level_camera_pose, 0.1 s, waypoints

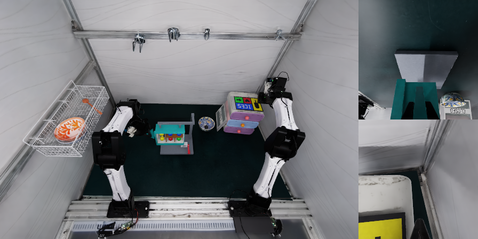R 545 614 698, 24 67 70, 97 -12 -21, 0. L -167 721 487, 42 91 -1, -1 2 100, 10. Camera 865, 1 76 64, 100 -1 0
R636654425524567570597488479000 L458680372542591499499502600010

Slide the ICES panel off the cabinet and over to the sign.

R634655426523569569597487480000 L458680372542591499499501600000
